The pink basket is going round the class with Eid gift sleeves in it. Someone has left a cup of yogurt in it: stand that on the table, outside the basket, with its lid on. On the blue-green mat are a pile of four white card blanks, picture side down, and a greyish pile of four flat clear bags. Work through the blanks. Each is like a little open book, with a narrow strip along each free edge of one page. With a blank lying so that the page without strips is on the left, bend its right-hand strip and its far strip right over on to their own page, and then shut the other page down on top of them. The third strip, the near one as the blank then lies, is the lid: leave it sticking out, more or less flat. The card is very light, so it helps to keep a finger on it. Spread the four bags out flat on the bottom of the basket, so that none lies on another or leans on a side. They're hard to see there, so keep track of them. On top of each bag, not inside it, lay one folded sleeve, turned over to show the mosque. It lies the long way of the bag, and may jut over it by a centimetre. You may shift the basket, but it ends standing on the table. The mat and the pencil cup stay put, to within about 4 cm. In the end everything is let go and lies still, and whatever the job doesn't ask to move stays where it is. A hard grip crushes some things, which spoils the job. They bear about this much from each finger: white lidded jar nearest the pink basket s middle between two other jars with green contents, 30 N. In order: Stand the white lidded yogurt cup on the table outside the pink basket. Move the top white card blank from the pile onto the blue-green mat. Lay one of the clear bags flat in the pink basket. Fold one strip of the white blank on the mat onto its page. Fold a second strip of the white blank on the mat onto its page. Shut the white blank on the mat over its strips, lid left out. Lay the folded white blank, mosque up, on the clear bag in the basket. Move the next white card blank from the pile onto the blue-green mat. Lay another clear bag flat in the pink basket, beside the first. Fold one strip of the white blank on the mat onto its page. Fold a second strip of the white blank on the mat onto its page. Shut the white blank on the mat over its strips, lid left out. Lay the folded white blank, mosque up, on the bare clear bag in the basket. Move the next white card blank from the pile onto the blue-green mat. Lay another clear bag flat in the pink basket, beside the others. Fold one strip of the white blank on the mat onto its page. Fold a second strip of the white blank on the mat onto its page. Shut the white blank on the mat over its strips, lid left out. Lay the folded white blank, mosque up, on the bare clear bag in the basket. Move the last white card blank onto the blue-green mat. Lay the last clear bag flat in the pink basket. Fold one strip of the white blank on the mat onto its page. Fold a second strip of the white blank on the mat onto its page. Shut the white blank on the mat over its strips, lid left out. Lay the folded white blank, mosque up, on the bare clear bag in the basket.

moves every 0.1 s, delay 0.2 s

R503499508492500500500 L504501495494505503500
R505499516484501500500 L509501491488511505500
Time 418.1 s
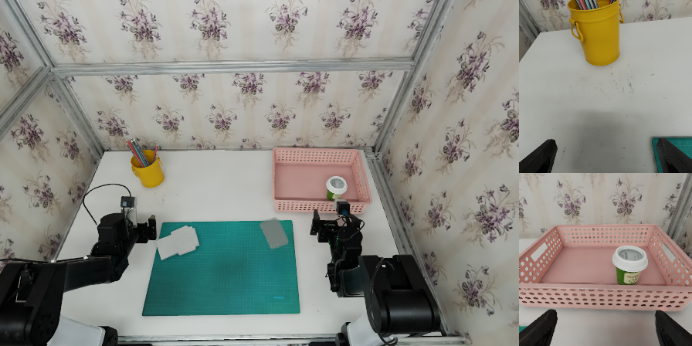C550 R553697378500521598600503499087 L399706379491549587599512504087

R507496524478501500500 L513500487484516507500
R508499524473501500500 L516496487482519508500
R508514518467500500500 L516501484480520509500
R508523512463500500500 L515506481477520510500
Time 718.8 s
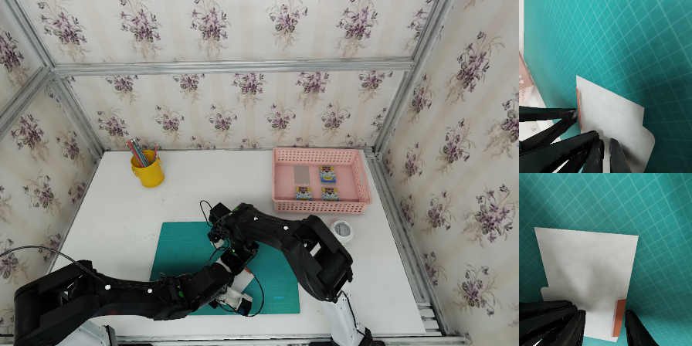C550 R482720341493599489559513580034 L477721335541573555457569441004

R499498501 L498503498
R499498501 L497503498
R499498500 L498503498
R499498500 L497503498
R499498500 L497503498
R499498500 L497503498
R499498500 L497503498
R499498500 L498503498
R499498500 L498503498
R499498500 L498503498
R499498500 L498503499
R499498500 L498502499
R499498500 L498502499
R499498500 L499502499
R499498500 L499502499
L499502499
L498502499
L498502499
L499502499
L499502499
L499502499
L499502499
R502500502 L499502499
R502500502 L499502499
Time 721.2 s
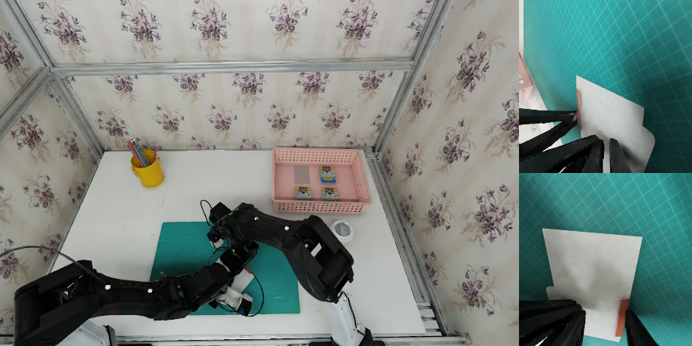C550 R481720341491599488559515579034 L477721335541573555457569441004

R502500502 L498502499
R502500502 L499502499
R502500502 L499502499
R502500501 L499502499
R501499501 L499502499
L499502499
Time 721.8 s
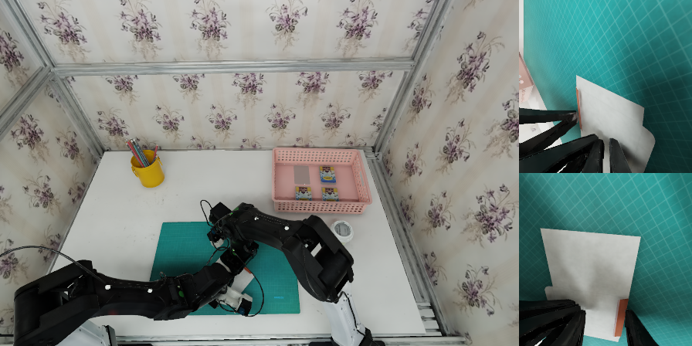C550 R482720341492599489559514579034 L477721335541573555457569441004

L499502499
L498502499
L499502499
L499502499
L499502499
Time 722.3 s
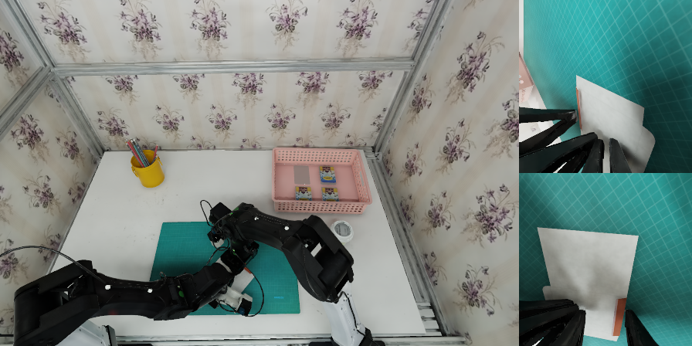C550 R482720341492599489559513579034 L477721335541573555457568441004

L499502499
R499499501500500501492 L499502499
R499500501500500500492 L499502499
R500500500499500500487 L498502499
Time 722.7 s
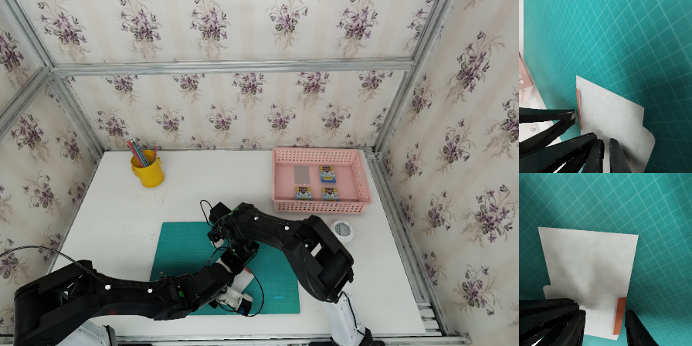C550 R482719341492599489559513579033 L477721335541573555457568441004

R500500500499500500491 L498502499
R500501499499500500495 L499502499
R501502499 L499502498
R500502499 L499502499
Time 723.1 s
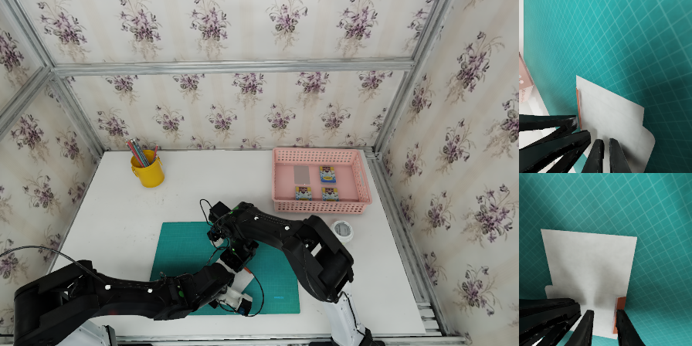C550 R482719341492599489559513579019 L477721335541573555457569441004

R500502499 L498502499
R500502499499500500492 L498502499
R500502499499500500492 L499502499
R500502499500500500490 L499502499
R501502499500500500494 L499502499
R501502500 L499502499
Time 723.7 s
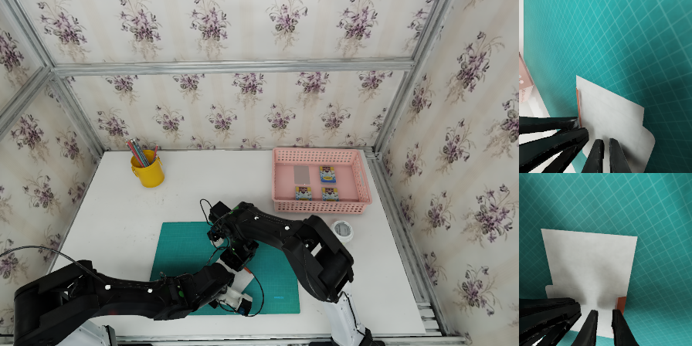C550 R482719341492599489559513579009 L477721335541573555457568441004

R501502500 L499502499
R501502499 L498502499
R501502499 L498502499
R501502499 L498502499
L499502499
R502489502500503500500 L499502499
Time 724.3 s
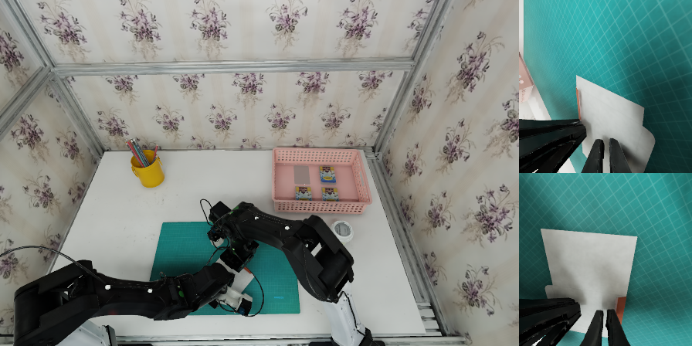C550 R482719341492599489559514579002 L477721335541573555457568441004

R503477505500505500500 L499502499
R504468506500507500500 L499502499
R504460507501508501500 L499502499
R504465503501514502505 L499502499
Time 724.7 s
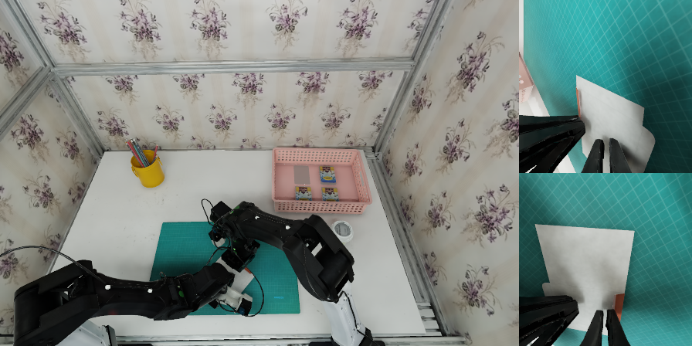C550 R483718341493599488561514578002 L477721335541573555457568441004

R505473499500520502505 L499502499
R505484495499525501507 L499502499
R505493492499528501506 L499502499
R505499492499529501507 L499502499
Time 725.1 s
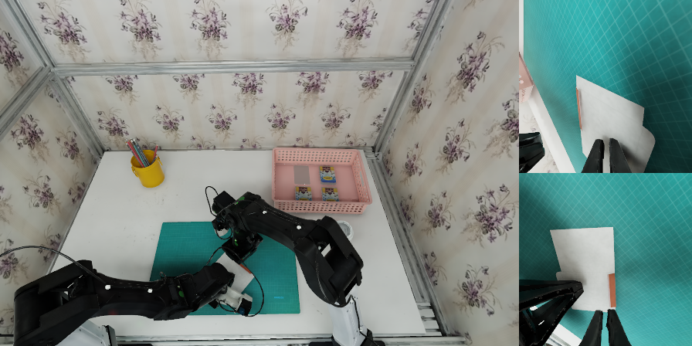C550 R484710343489599491570514570004 L477721335541573555457568441004

R502499494500530502505 L499502499
R499497497501531503507 L499502499
R498496498502531503505 L499502499
R498496498502531504507 L499502499
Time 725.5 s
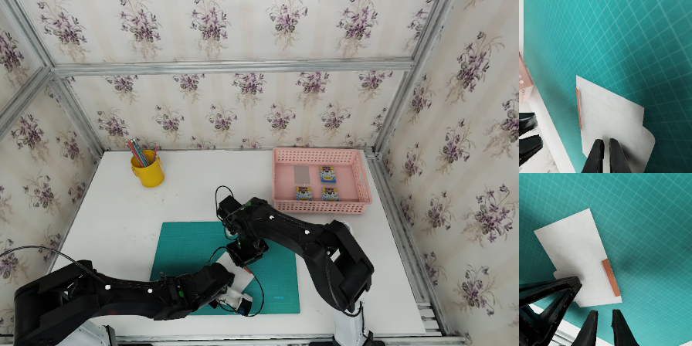C550 R487710340488599492587514548013 L477721335541573555457568441004

R498497497503530503505 L499502499
R497497497503530503507 L499502499
R497497497503530503500 L499502499
R498497499503530503506 L499502499
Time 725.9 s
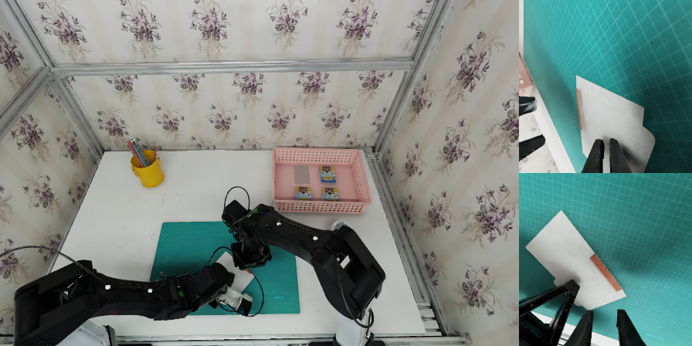C550 R488711338484599495596516521021 L477721335541573555457568441004

R499498499503531502500 L498502499
R499498500503531502507 L499502499
R500498499504531501505 L499502499
R501498500504531501507 L499502499
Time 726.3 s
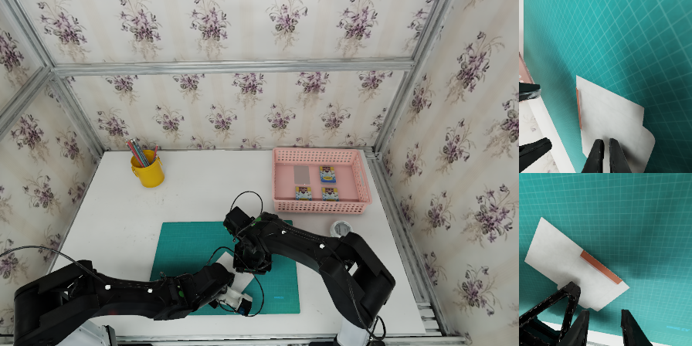C550 R488712335482598499598518493028 L477721335541573555457568441004

R501498500504531501505 L499502499
R502498501504531502507 L499502499
R502499500504531502505 L499502499
R501501501504529501506 L499502499
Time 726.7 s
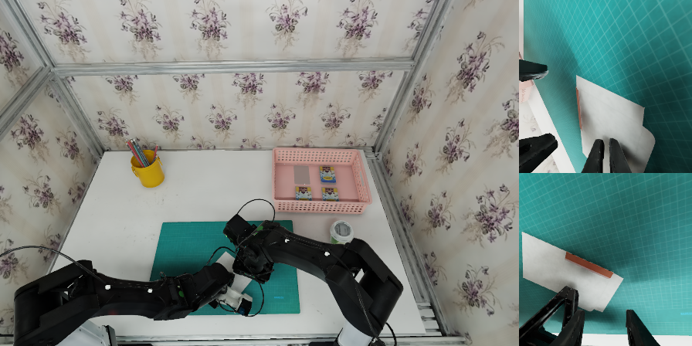C550 R489712333483598504592518466037 L477721335541573555457568441004

R499503503504527501500 L499502499
R497508506504519501500 L499502499
R496511508504512500500 L499502499
R495512509504507500500 L499502499
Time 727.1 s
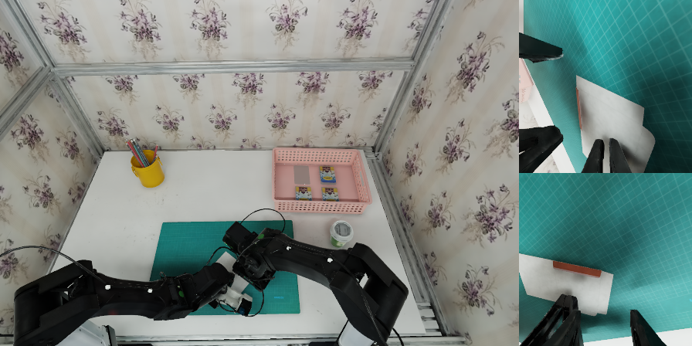C550 R490714331483598509581519444043 L477721335541573555457568441004

R496511508504504499500 L499502499
R497512506503502498500 L498502499
R498512505502501497500 L498502499
R498513505502501497500 L499502499
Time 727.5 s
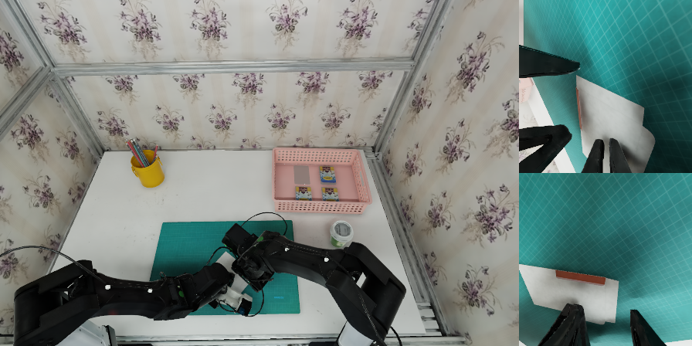C550 R488716333482598511576521439043 L477721335541573555457568441004

R498513504502501497500 L499502499
R498512505503501498500 L499502499
R498511504503501497500 L499502499
R500510503502501497500 L499502499
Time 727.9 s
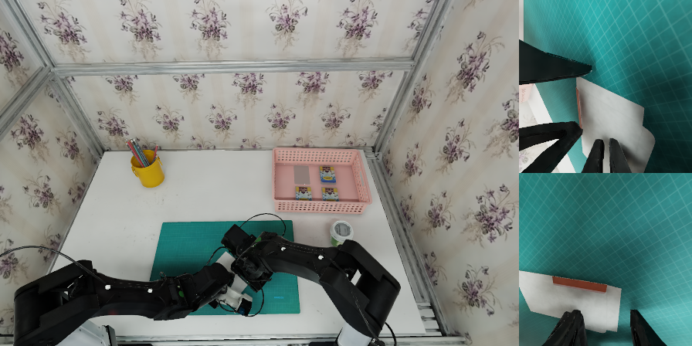C550 R487718333482598511576521438043 L477721335541573555457568441004

R500508503502501497500 L499502499
R501506503502501497500 L498502499
R501505503502501497500 L499502499
R502506502502501497500 L499502499
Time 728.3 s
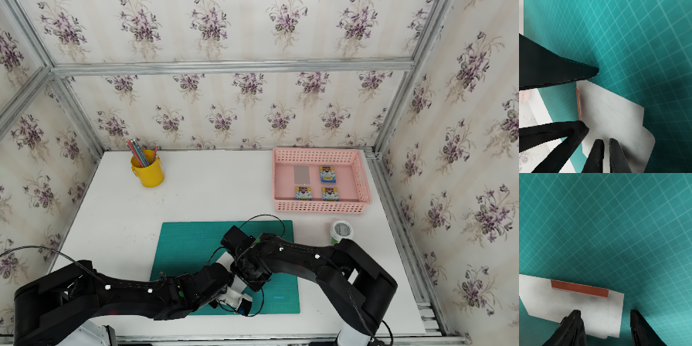C550 R487720334482598512576521438043 L477721335541573555457568441004

R502506503502501497500 L499502499
R501505502502500497500 L498502499
R501504502 L499502499
R501504502 L499502499
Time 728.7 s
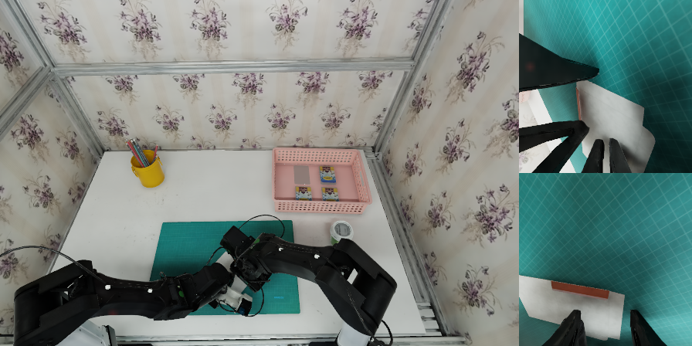C550 R487720334483598513576521438043 L477721335541573555457568441004

R501504502 L499502499
R501504502 L499502499
R497504505 L499502499
R493503508 L499502499
R489502511 L499502499
R486501513 L499502499
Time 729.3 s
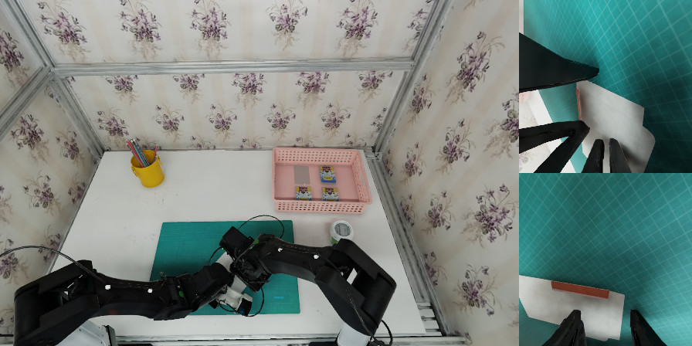C550 R487720334484598513576521438043 L477721335541573555457568441004

R485498514503501502500 L499502499
R484494514504501503500 L499502499
R484491514504501504500 L499502499
R484489514504500504500 L499502499
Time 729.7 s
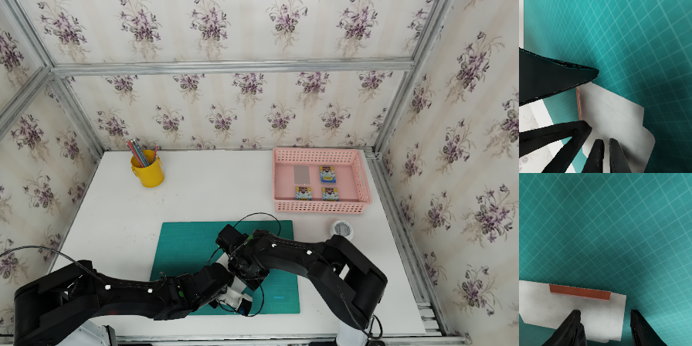C550 R486720334488599510576515437044 L477721335541573555457568441004

R486488512503500504495 L499502499
R486486512503500504495 L499502498
R486485512504500504494 L499502498
R485483513504500504494 L499502499
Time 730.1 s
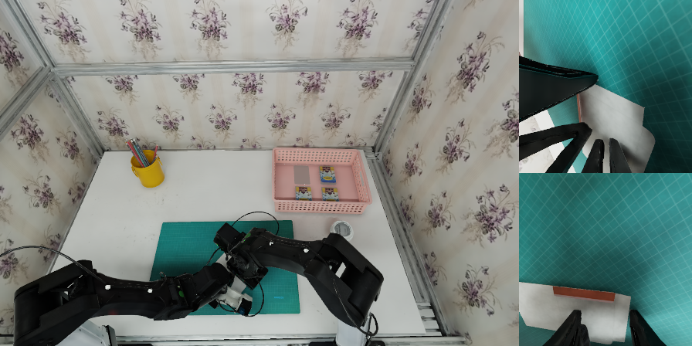C550 R486720335490599509576514437041 L477721335541573555457568441004

R485483513504500504494 L498502499
R484483513504500504494 L498502499
R484485513504500505494 L499502499
R489488510502500503494 L498502499
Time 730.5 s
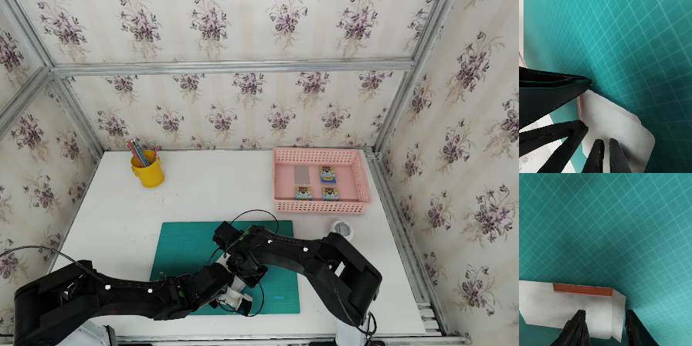C550 R486718335491599508577512437033 L477721335541573555457569441004

R494491505500500500494 L498502499
R497491503499500499494 L499502499
R501494500497500496538 L499502499
R505498497494500493540 L499502499
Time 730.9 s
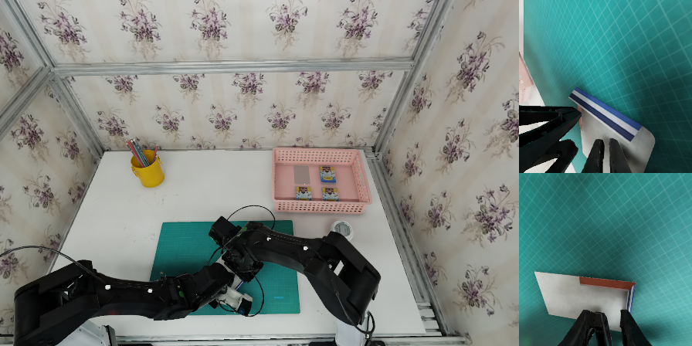C550 R482716338488599511576516437025 L477721335541573555457569441004

R505503497494500492523 L499502499
R505506497494500493500 L499502499
R504506498495500495500 L499502499
R502505499496500495500 L499502499
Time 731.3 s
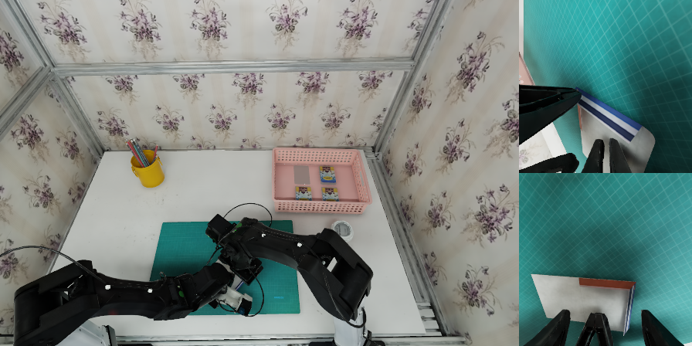C550 R482717338493600507577510437063 L477721335541573555457569441004

R500504500496500495500 L499502499
R500501500497500497500 L499502499
R501499500498500498500 L499502499
R502498499 L499502499
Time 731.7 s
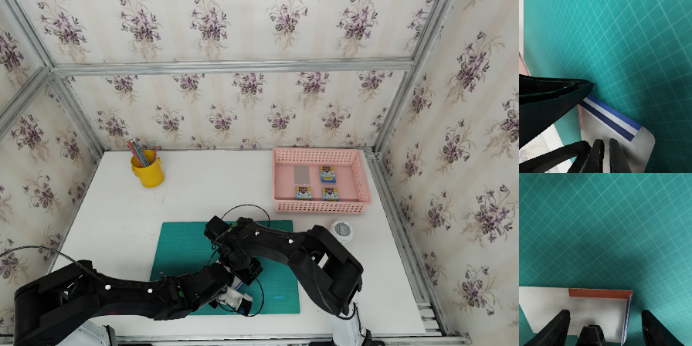C550 R483720337498600503577503436063 L477721335541573555457569441004

R502498499498500498500 L499502499
R502499499 L499502499
R502499499 L499502499
R501498500 L499502499
R501497500 L499502498
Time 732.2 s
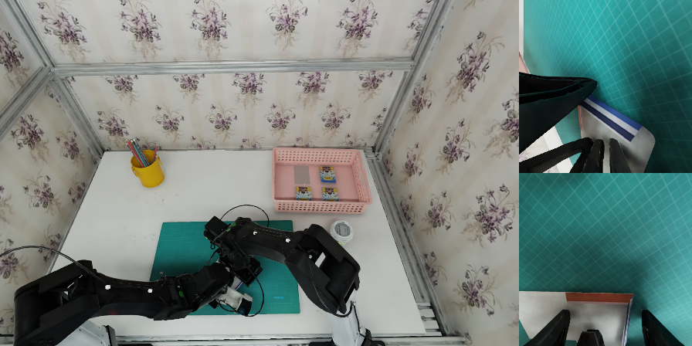C550 R483721337499600502577502436063 L477721335541573555457569441004

R501497500 L499502499
R501497500 L498502499
R501497500 L498502499
R501498500 L499502499
R501498500 L499502498
L499502499
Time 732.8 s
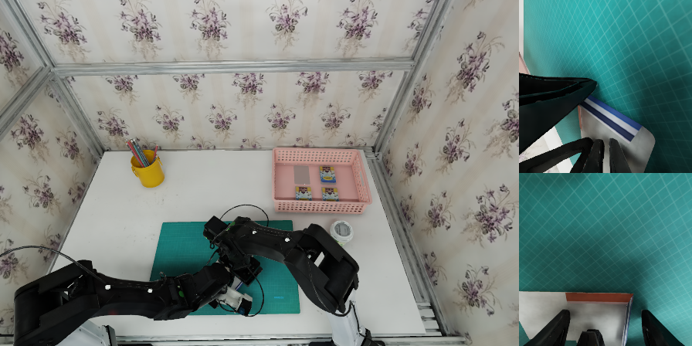C550 R483721337500600502577501436063 L477721335541573555457568441004

L499502499
L498502499
L499502499
R499500500500499500492 L499502499
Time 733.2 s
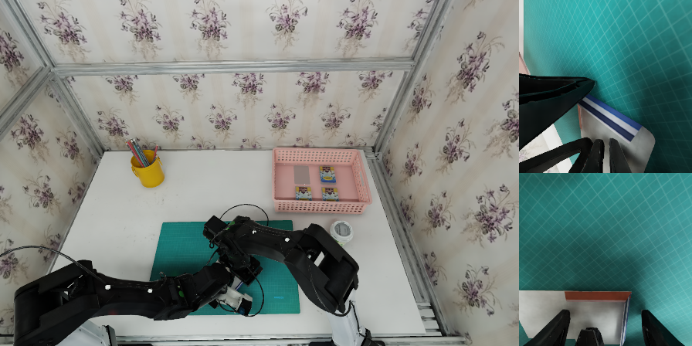C550 R483720337501600501577500436063 L477721335541573555457569441004

R499500500500499501492 L499502499
R499500500500499500484 L499502499
R500500500500500500484 L499502499
R499500499500500500486 L499502499
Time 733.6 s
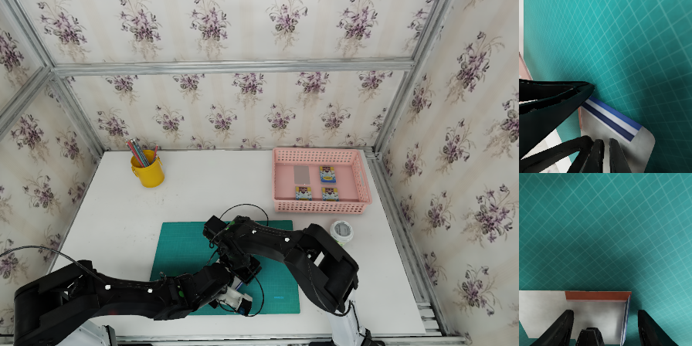C550 R483720337501600501577500436054 L477721335541573555457568441004

R499500500500500501493 L499502499
R498500501 L498502499
R498500502 L499502499
R497500501 L499502499
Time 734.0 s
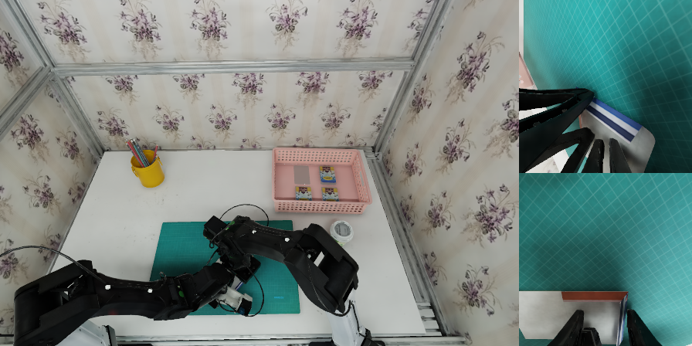C550 R484720337502600500577499436037 L477721335541573555457568441004

R497500501 L499502499
R497500501501500501492 L499502499
R498500501501500501492 L499502499
R498500501501500501484 L499502499
R498500502501500501484 L499502499
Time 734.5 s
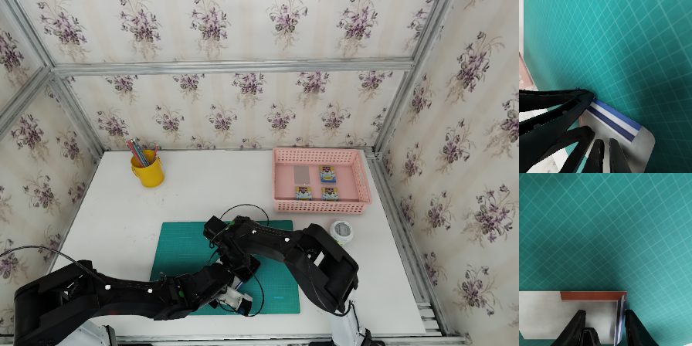C550 R484720336502600500577498436032 L477721335541573555457568441004

R502500499499500499485 L499502499
R505500497499500498493 L499502499
R505500497 L499502499
R505500496 L499502499
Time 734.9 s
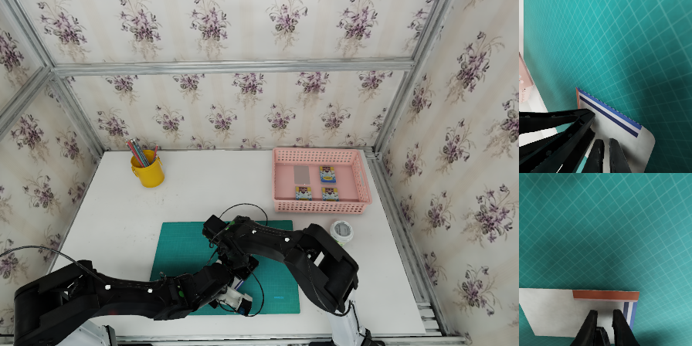C550 R482720338499600502577502436011 L477721335541573555457568441004

R505500497 L499502499
R505500497 L499502499
R504500498 L499502498
R503500499 L499502498
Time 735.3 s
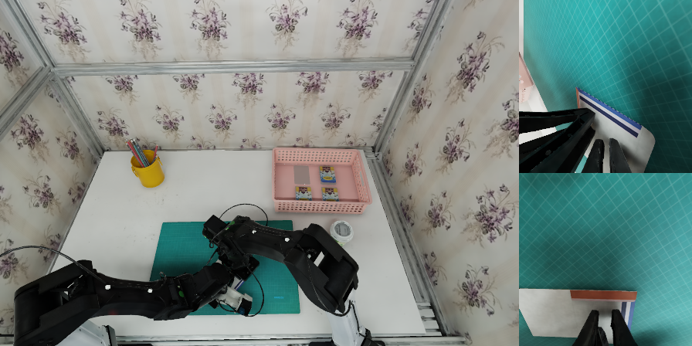C550 R482720337499600501577501436010 L477721335541573555457568441004

R502491500 L497493496
R501482500 L494484495
R500475501 L492475493
R497469503 L493467492
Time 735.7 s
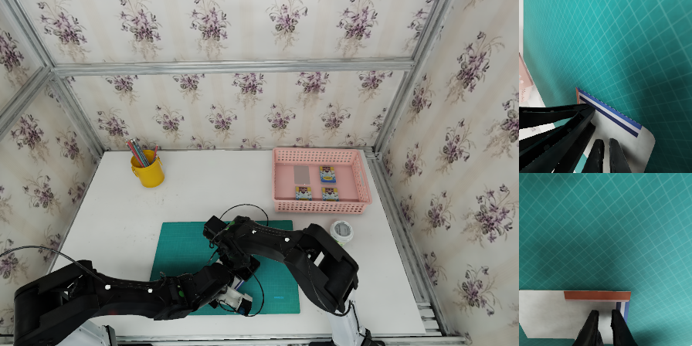C550 R483720336501600500577499436010 L476721335540574555456568441004

R498473503504500505522 L491462501503501496500
R501480500506500508522 L489459512504502493500
R504488498507500508536 L487464520505504492500
R503495498506500508524 L485472523505504493500
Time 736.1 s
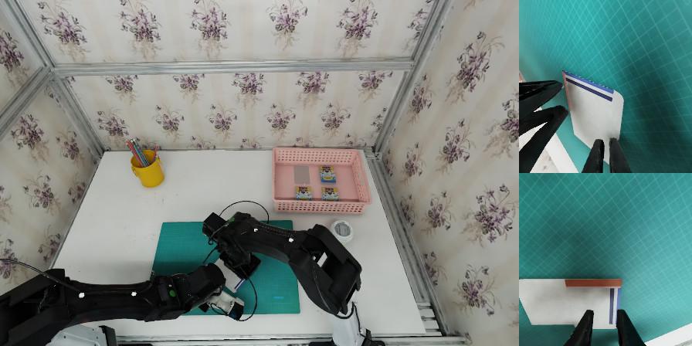C550 R484715336501600500577500436031 L469716332536578551452562438004

R498497503507500508513 L489480519505506495500
R495497506507500508500 L494484514505507495500
R493495507506500507500 L502487512506507494500
R491493508505500506500 L508488511507506494500
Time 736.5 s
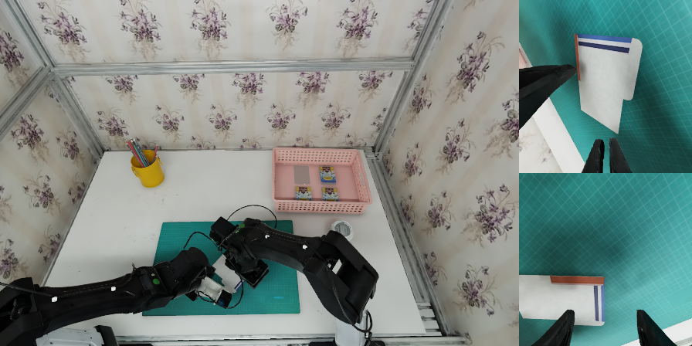C550 R488715333498600502577503437055 L462713337536579550453562437004

R491492508505500506500 L512489511508505493500
R493493507504500505500 L513489513508503492500
R494493506504500504500 L512490514508502492500
R495494505503500503500 L513490515508502492500
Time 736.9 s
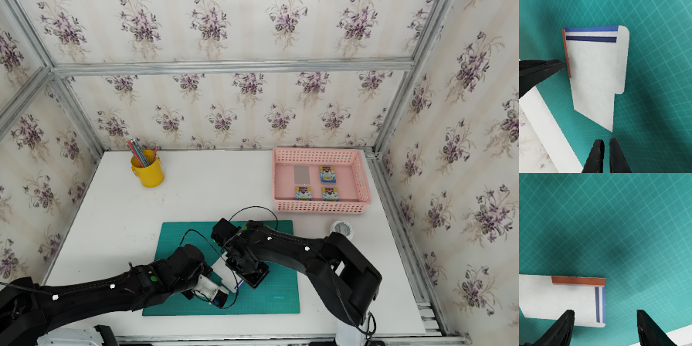C550 R487715333496600504577506437055 L461715338537580548450560437004

R497496504 L513488516509502492500
R498498502 L513485515509502492500
R499499502 L512482513509501492500
L512480513509501492500
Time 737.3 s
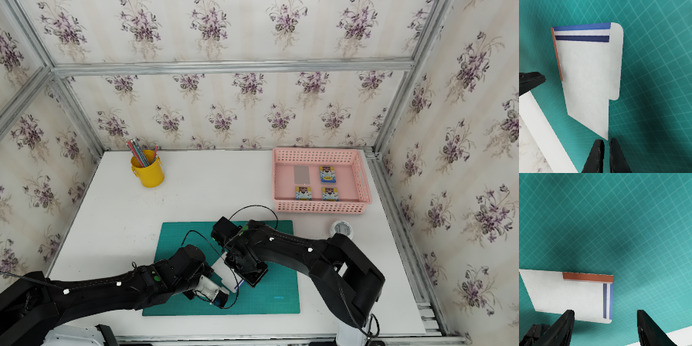C550 R486714334493600507577510437055 L461718338537580547450559437004

L511481512508501492500
L511481512508501492500
L510483511508501493500
L509485508507501494500
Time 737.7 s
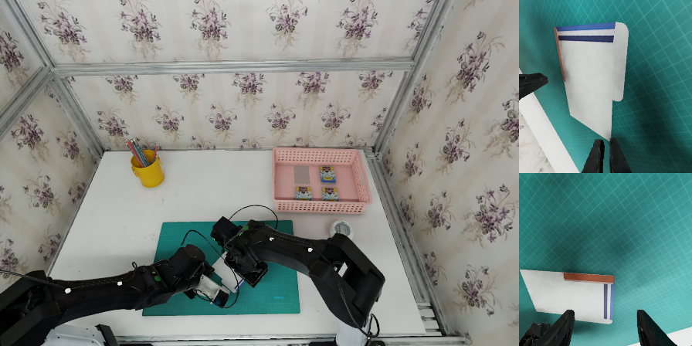C550 R486714335493599507577510437055 L462718339538579548450561438004

L507488506505501495500
L504491504503500497500
L502496502
hold
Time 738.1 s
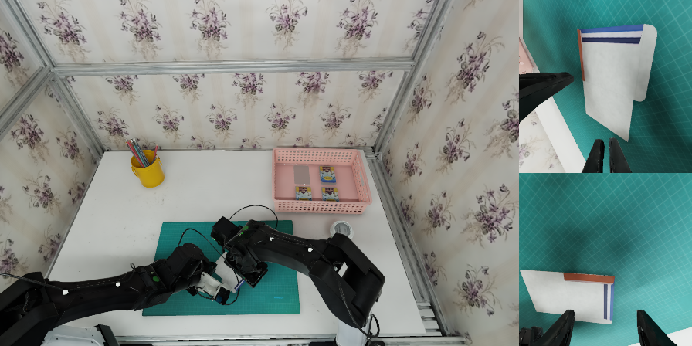C550 R486714335493599507577510437055 L464714341542574552453567442004

hold
hold
hold
hold
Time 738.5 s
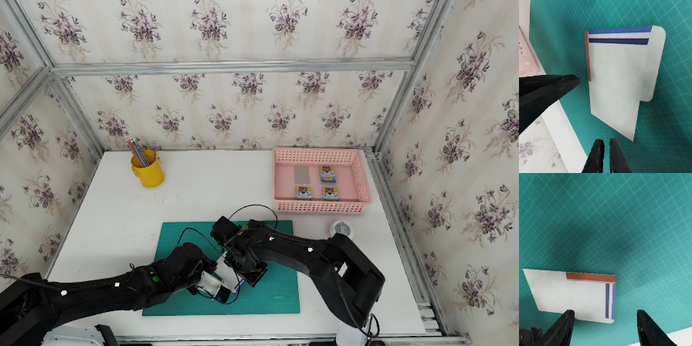C550 R486714335492599507577511437055 L464714342543573553454568443004

R499506501 L500507501
R497511503 L501512502
R495515504 L502516503
R496516504 L501516502
R497518503 L501513502
R497517503 L502510503
R497517502 L501512503
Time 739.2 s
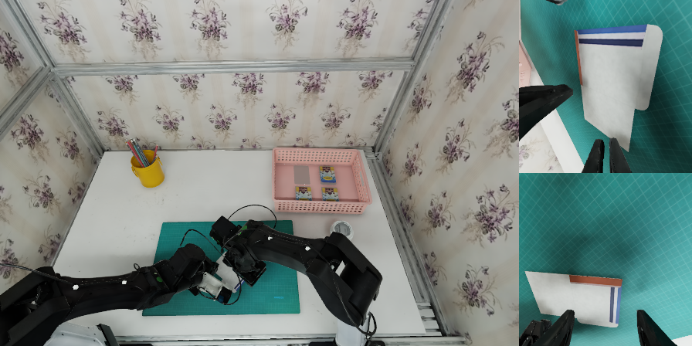C550 R485715336492599508577512437055 L465717342543574552453567443004

R498516502 L500512502
R498516501 L500511501
R498516501 L501510502
R499515500 L501508501
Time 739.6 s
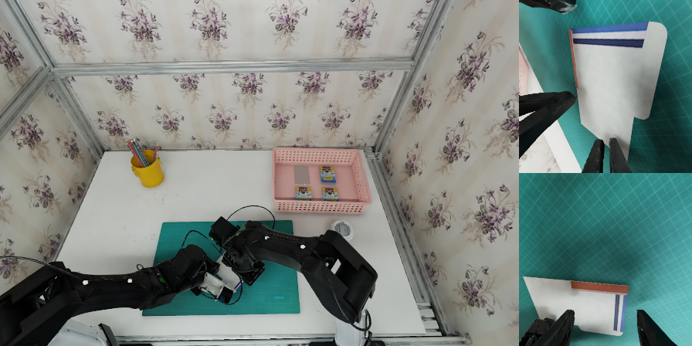C550 R484717337491599508577512437055 L465719343543574552454568443004

R500513500 L500508500
R501511499 L499506500
R501510498 L499506499
R502510498 L498506498
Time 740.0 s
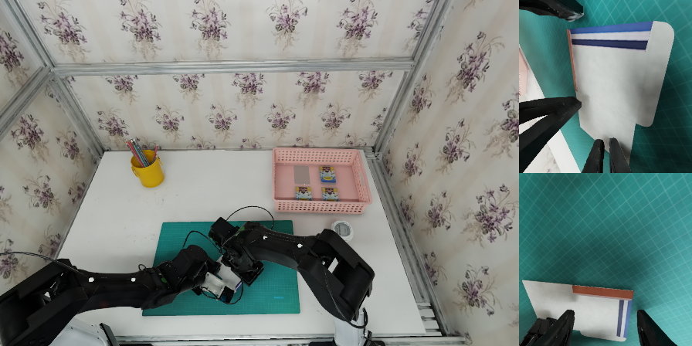C550 R483719338491599509577512437055 L466720343543573553454568443004

R502510498 L498507498
R502509498 L498506498
R502507498 L498504499
R502504498 L498504499
